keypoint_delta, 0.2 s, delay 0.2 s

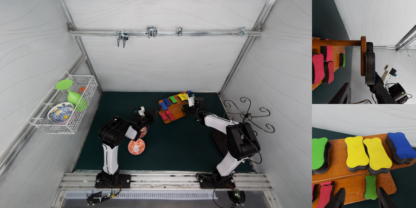R 232 721 623, -24 48 84, 96 0 27, 47. L 0 734 564, 70 1 71, 2 -100 -1, 40. Camera 875, 0 75 66, 100 0 0

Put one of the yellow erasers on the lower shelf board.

R496492506496497501505498502 L500500500500495500500504500
